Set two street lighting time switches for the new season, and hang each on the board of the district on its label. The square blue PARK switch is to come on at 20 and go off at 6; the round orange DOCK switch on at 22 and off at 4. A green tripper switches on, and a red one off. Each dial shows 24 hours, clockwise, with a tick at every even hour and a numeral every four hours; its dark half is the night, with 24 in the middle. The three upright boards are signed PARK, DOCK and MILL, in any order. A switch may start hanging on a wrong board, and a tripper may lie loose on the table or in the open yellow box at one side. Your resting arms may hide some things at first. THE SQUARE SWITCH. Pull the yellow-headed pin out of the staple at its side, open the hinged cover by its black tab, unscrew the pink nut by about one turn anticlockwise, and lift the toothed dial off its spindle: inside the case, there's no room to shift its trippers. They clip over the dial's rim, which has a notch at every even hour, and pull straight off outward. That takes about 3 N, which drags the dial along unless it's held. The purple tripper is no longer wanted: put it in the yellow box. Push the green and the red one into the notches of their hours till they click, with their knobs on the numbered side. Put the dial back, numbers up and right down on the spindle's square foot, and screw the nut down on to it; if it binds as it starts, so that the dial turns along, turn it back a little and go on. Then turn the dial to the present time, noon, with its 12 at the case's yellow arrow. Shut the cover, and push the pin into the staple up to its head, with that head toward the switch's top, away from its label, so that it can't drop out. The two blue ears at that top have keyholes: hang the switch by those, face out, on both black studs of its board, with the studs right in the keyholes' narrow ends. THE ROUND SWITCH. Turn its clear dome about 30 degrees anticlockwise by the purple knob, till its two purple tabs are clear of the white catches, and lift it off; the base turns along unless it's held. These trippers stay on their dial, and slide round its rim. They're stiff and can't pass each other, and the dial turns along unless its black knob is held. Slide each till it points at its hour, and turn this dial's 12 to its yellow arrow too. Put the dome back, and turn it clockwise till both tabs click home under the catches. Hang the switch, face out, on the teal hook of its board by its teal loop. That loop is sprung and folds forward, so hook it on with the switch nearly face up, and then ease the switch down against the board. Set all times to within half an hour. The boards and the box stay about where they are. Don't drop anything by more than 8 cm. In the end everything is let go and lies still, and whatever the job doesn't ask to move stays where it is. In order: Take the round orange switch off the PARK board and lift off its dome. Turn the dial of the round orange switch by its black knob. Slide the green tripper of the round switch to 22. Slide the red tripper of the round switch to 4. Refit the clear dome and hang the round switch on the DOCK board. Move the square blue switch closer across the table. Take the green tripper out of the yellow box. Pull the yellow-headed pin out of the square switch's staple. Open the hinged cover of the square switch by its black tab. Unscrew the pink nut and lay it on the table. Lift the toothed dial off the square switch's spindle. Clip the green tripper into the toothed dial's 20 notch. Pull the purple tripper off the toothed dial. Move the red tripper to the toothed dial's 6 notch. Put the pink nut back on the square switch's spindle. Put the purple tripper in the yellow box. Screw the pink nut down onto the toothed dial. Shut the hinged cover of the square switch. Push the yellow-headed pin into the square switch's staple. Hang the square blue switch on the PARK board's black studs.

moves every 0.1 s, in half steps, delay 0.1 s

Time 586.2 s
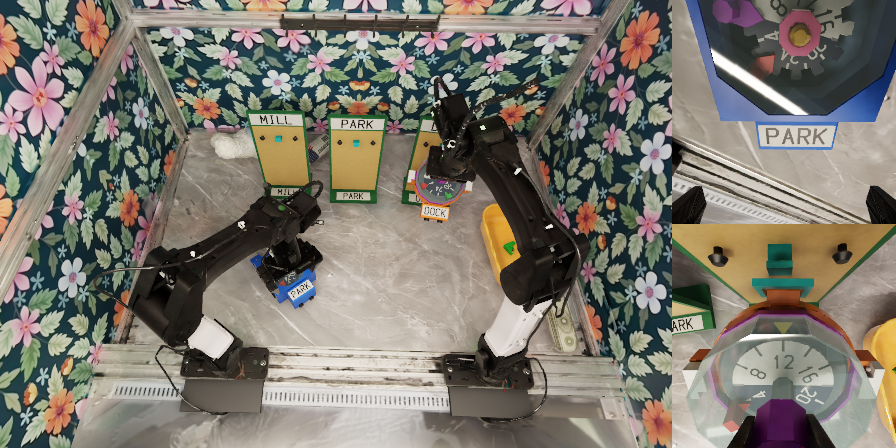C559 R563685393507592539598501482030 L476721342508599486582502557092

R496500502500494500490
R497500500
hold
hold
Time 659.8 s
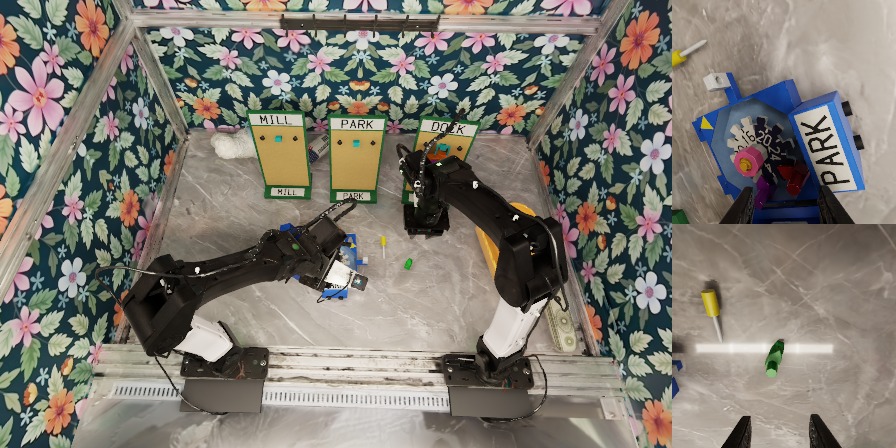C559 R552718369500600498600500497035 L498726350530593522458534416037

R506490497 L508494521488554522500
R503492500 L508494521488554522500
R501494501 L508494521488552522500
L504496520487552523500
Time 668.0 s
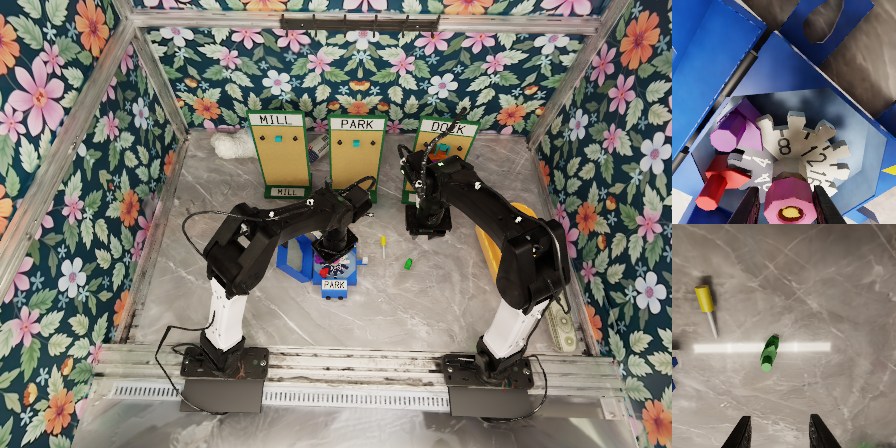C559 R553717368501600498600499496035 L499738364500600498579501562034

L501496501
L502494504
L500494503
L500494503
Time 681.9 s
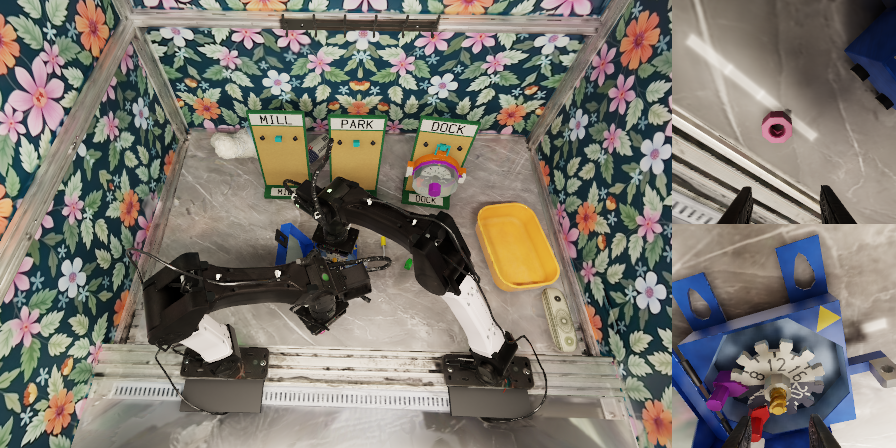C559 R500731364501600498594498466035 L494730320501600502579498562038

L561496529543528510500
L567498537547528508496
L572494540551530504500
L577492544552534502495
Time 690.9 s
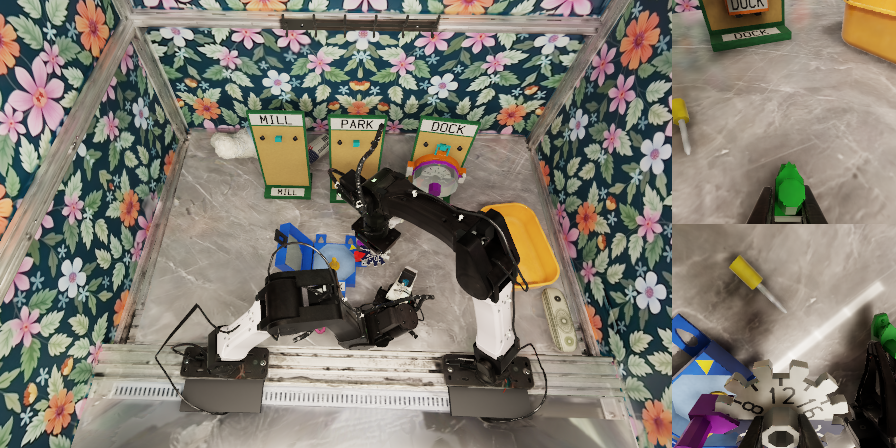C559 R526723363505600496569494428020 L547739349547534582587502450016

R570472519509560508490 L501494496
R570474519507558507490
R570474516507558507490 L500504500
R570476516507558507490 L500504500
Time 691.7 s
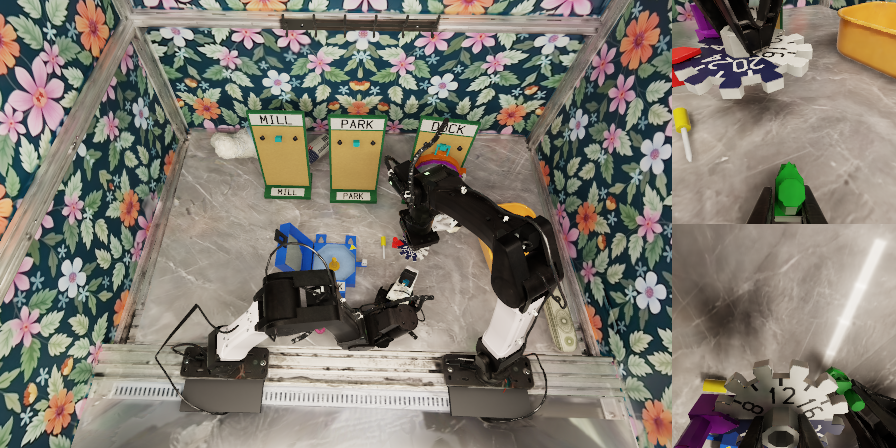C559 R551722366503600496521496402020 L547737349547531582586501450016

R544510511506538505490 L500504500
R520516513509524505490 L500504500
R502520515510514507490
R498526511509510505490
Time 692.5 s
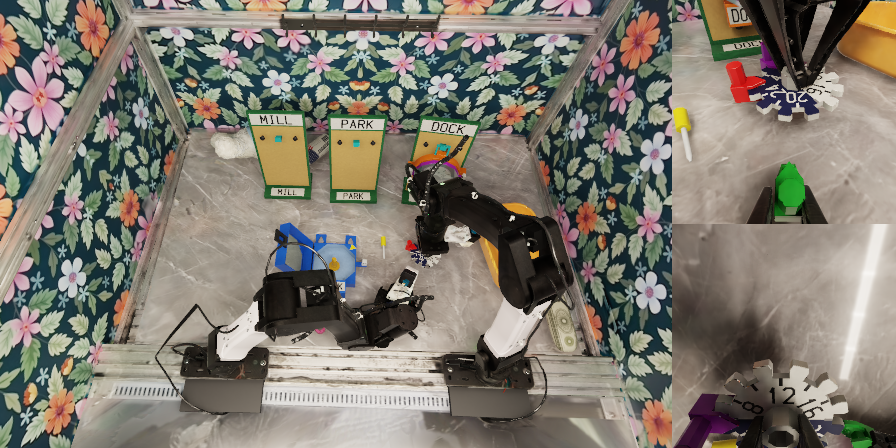C559 R559732366502600497502497400020 L547737349547531582586501450016

R499512510503506503490
R499516507502506504490
R499516507
R499516507
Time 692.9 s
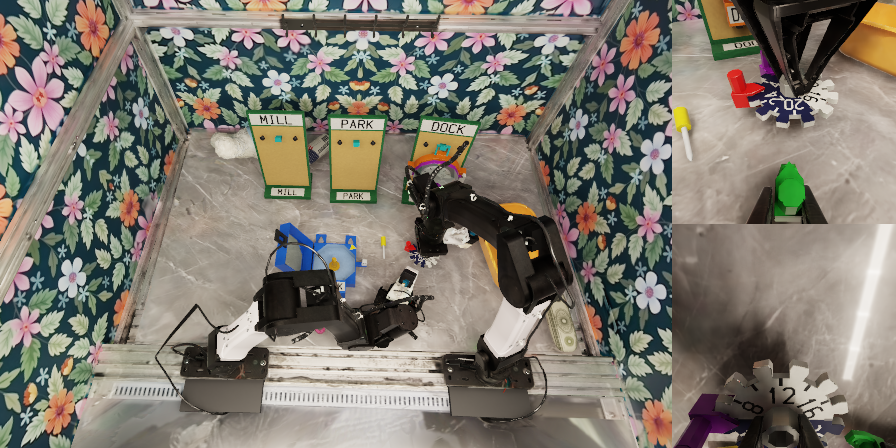C559 R559735366502600499502499400020 L547737349547532582586502450016

R497512506
R497508506
R499502504
R497498506
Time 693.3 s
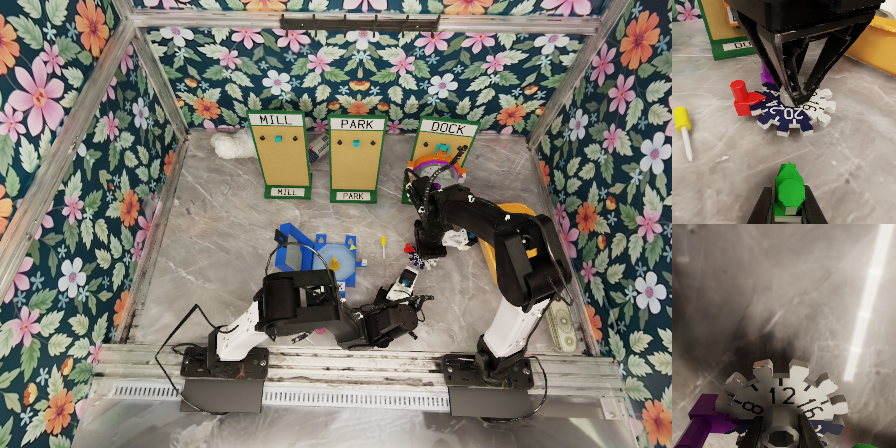C559 R559737366501600499502499400020 L547737349547532582586502450016

R499498504
hold
hold
hold
R497496503
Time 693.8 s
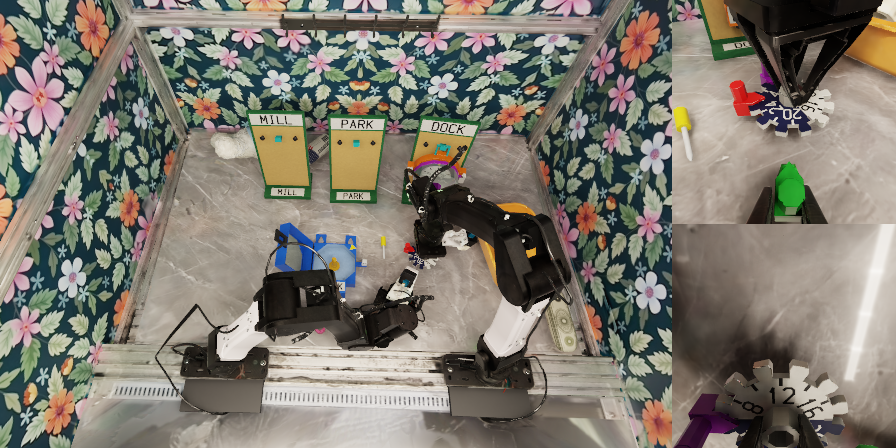C559 R558737367501600499501499400020 L547737349547532582586502450016

R497496503
R499496504
R497496503
R499496501
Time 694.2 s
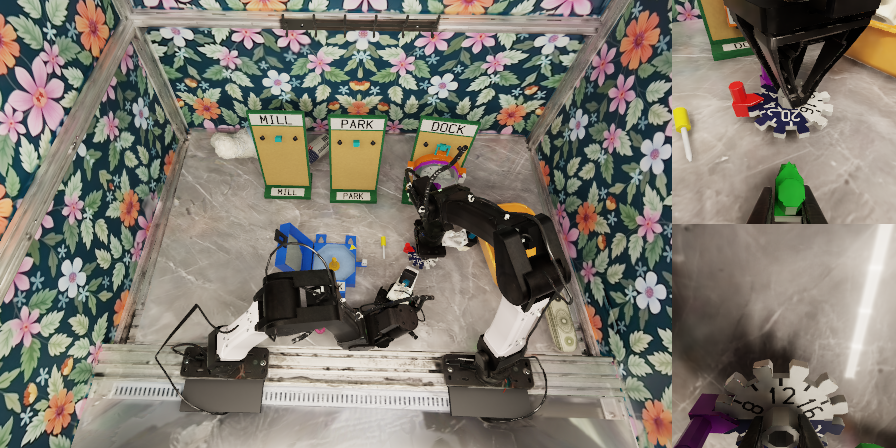C559 R558737367500600499500499400020 L547737349547532582586502450016

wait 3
L505504507
L508506512
L509506517500498500500
L508504515
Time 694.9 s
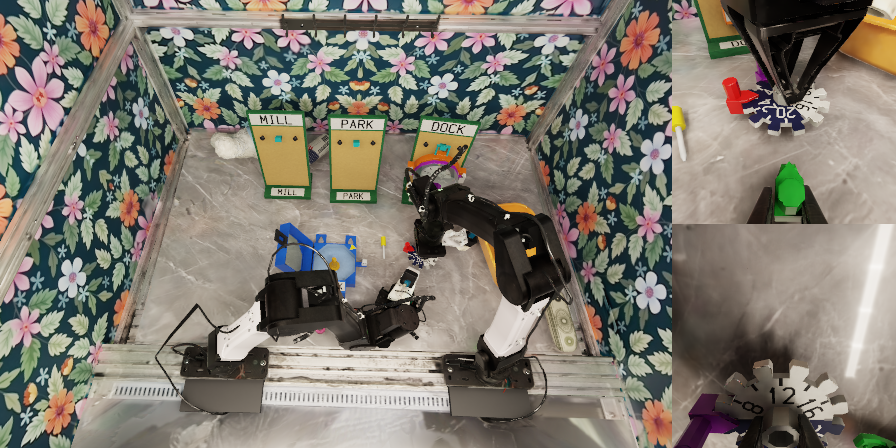C559 R558737367500600499500499400020 L548738349548532582586502449016

L505502521
L504504523500496500500
L502506521
L502504515
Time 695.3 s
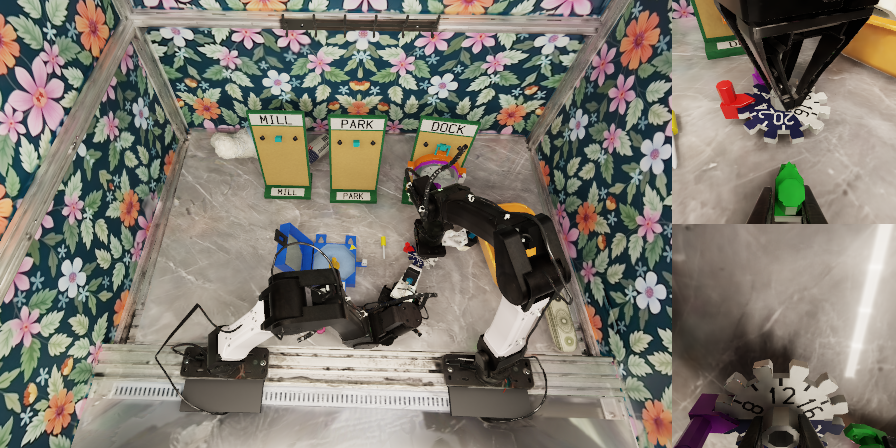C559 R558737367500600499500499400021 L550738351547532582587501450016

L498502511
L496500507
L495500509
L496500507
L496500507
L496500507
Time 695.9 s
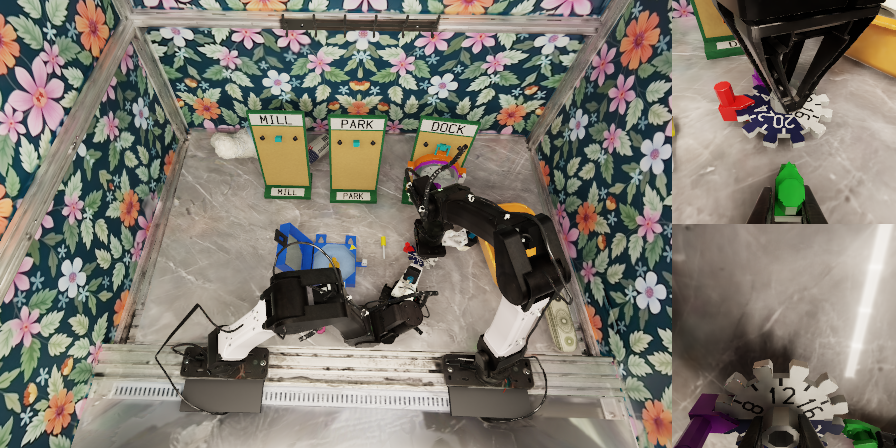C559 R558737367500600499500499400021 L550739352547532583587501451016

L497500506
hold
hold
hold
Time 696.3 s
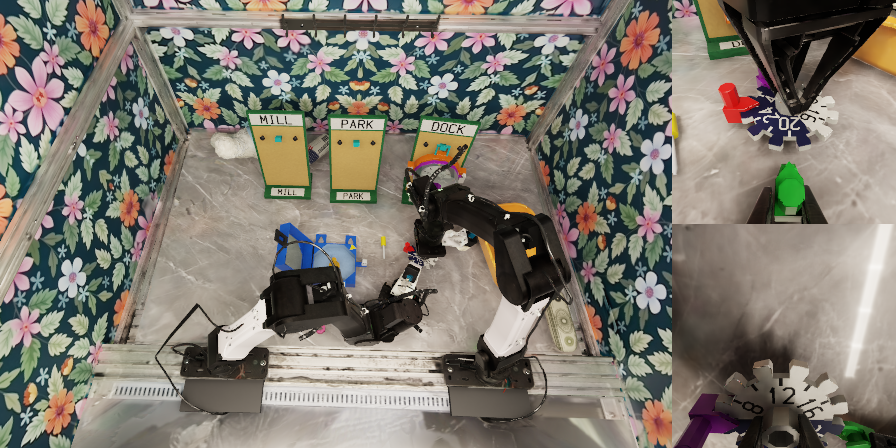C559 R558737367500600499500499400021 L550739353546532583587501451016

hold
L502500504
L505500510
L506498514
L510498515
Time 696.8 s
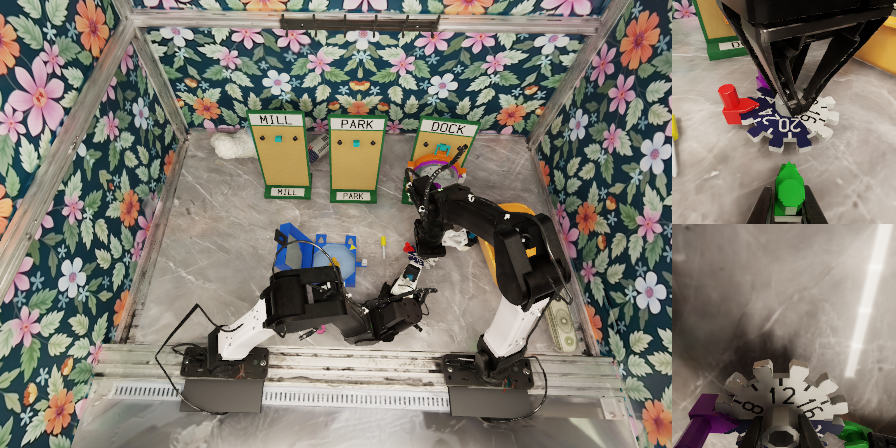C559 R558737367500600499500499400021 L550739353546532583587501451016

L510498515
L510498512
L509498514
L509496514
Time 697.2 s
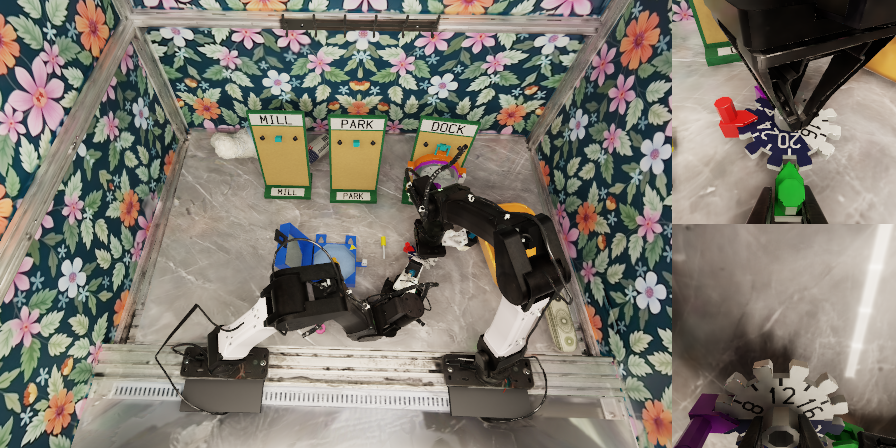C559 R558737367500600499500499400021 L552738356546532583587501451016

L506496511
L503496508
L503496506
L503496506
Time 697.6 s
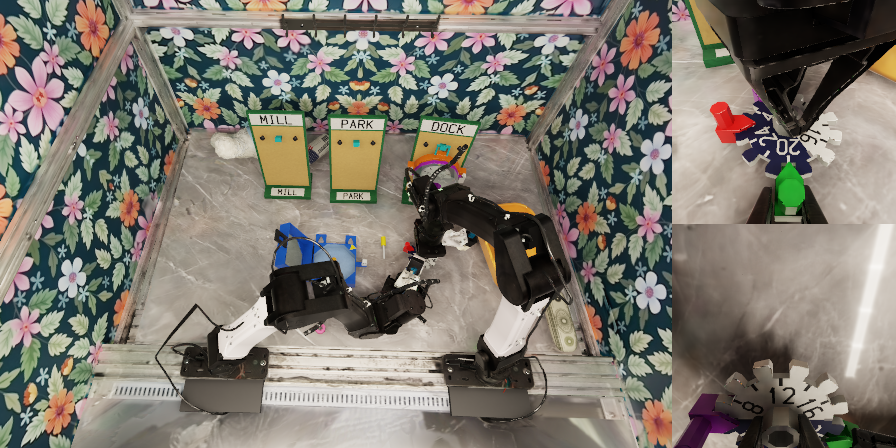C559 R558737367500600499500499400021 L552738357546533582587502450016

L503496503
L503496503
L503496503
L501496501
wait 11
L502498504501498499500
R498502496499498499490 L503496506
R497502494 L503496508500496497500
R497504492496498502490 L502496510
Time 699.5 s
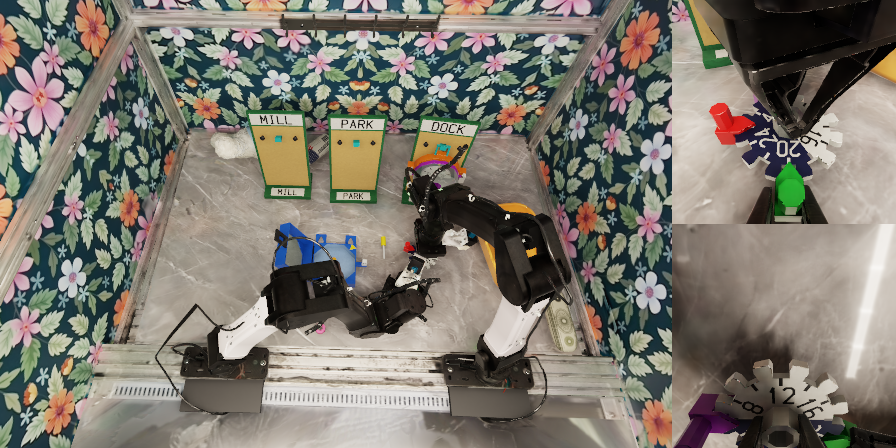C559 R558737367501600499500499400021 L553738357546532583587502451016

R497504489 L502496513
R494504486493500502490 L501494514
R494506486493498502490 L499494513
R494506483492498503490 L499494510
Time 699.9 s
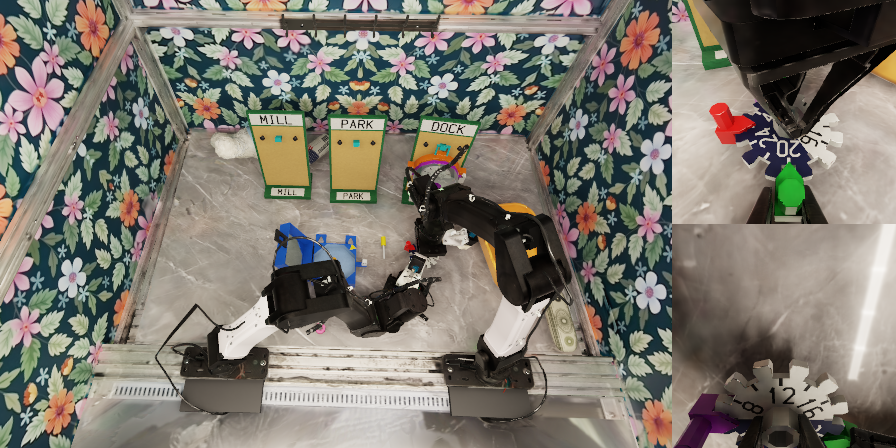C559 R559737368501600500500500400021 L553738358546532583587502451016

R494506483492498503490 L499494510
R494506483492498503490 L499494510
R494506483493498502490 L499494510
R495506482490498502490 L500494508
R497504486493500502490 L499496504
R500504489 L501500499
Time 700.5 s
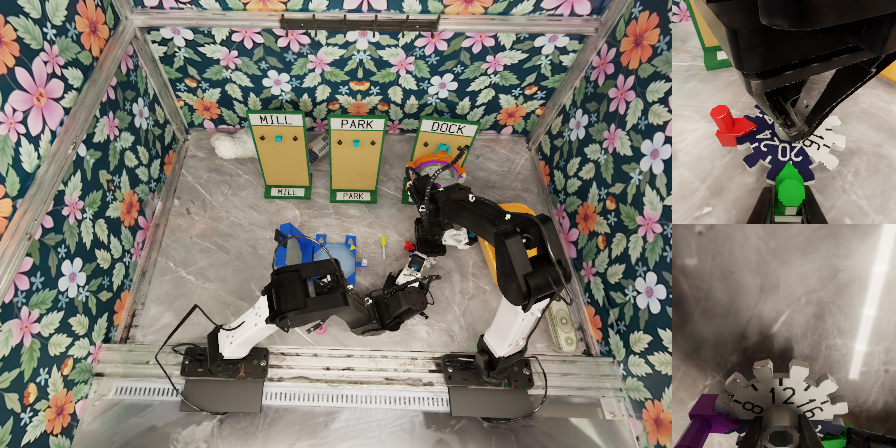C559 R559737368501600501500501400021 L553738359545533583587502452016

R501502493496500499490 L501500496
R503502497 L501502493501500499500
R503502497 L500504494
R503502497 L500502494
R501502496 L500502494
R501502496 L500502494
R501502496 L500504494
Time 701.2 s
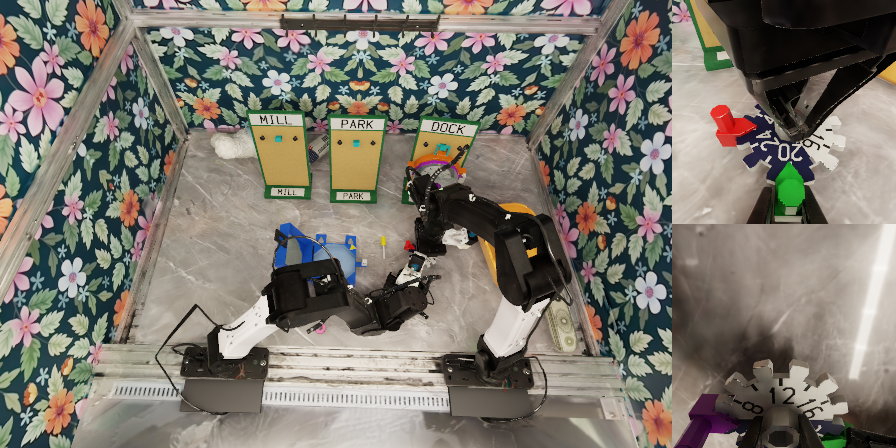C559 R559737368501600501499501400021 L553737359545532583588501452016

R501504496 L500504494
R501504496 L500506494
R501504496 L498506493
R501504496 L498506493
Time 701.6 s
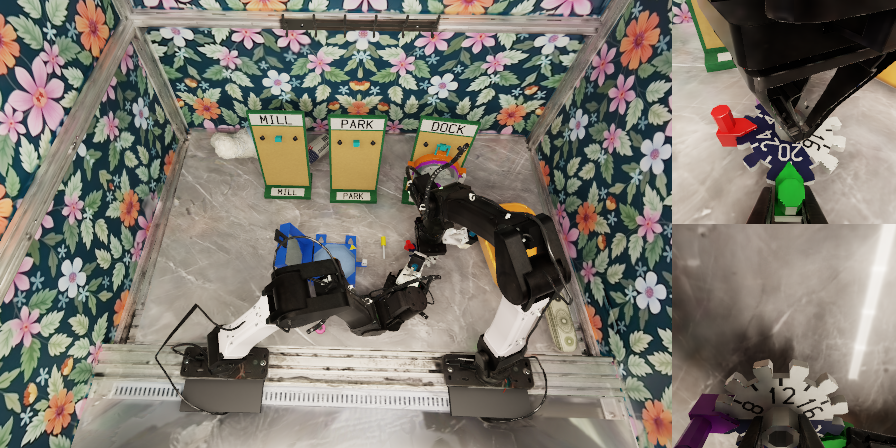C559 R559736368501600500500500400021 L553737359545532583588501452016

R501502496 L498504493
R501502496 L498504496
L498504496
L497504497
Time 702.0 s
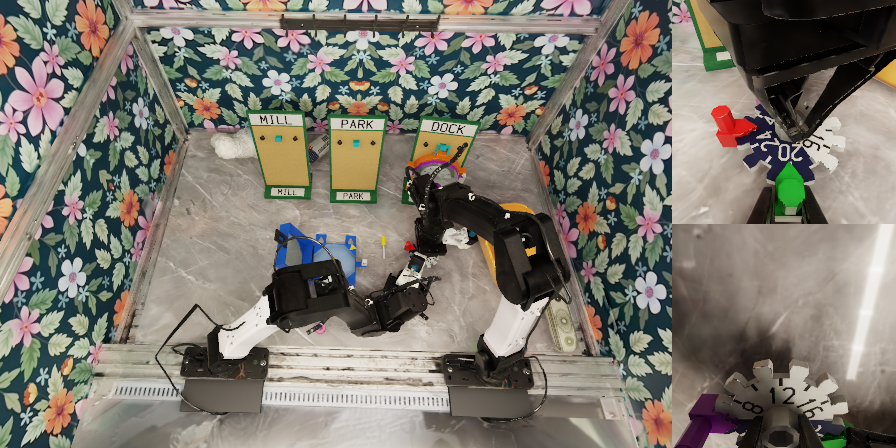C559 R559737367501600499500499400021 L553738358546531583588500452016

L497504497
L497504500
L497504500
L497504500
L497504500
L497504500
L497504500
L497504500
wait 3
R499502499 L499502501
R498502496 L497500503
R497502494 L499500504
R497502492499500501490 L500496506
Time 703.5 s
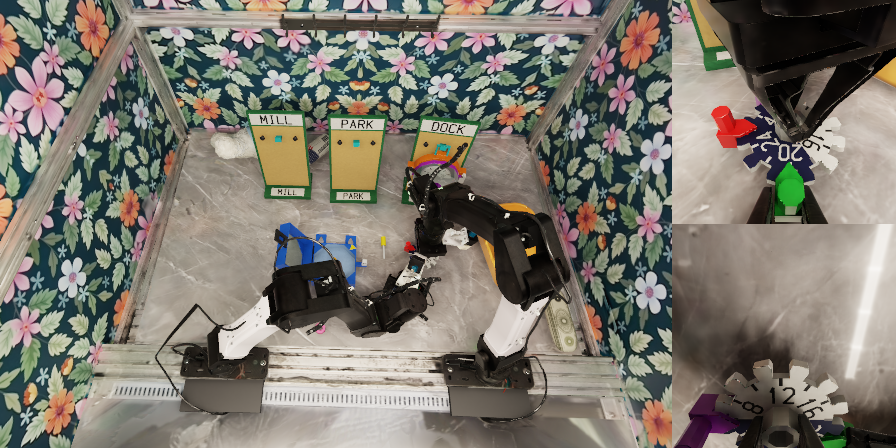C559 R559737367501600498500498400021 L553738358546531583588501452016

R498502490 L500494508499498499500
R497502489497498500490 L500492508
R497502489497492500490 L500492508
R498500487497488500490 L502492510
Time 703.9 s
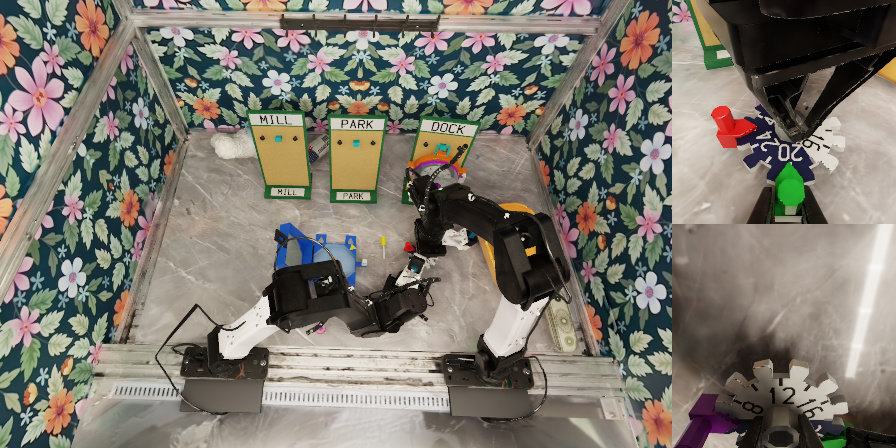C559 R558737367500600499500499400021 L553738358545532583588502452016

R498500487497488500490 L502492510
R498500487496490499490 L502492510
R498500487496504499490 L503490508
R498500487496518499490 L503490508
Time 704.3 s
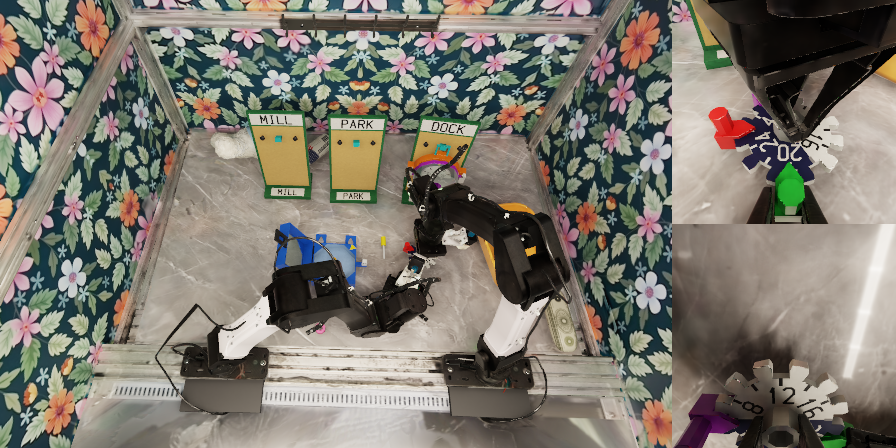C559 R558737367500600499503499400021 L553738358545532583588502452016

R498500487496518499490 L502492507
R498500487496514499490 L502492507
R497500486494496500490 L503490506
R498500485494480500490 L503492503
